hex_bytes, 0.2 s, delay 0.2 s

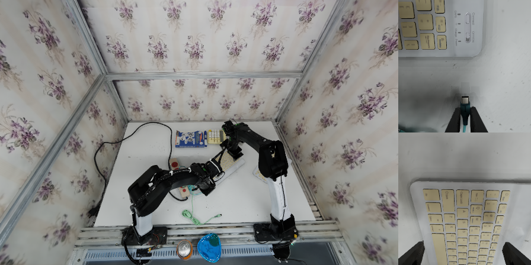R 199 847 552, -1 100 2, 63 2 -78, 90. L 49 864 347, 16 98 13, 62 0 -78, 9. Camera 892, 1 76 65, 100 -1 0

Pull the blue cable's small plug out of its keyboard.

7FC79080580C8066280008078017F98028047F8FFF
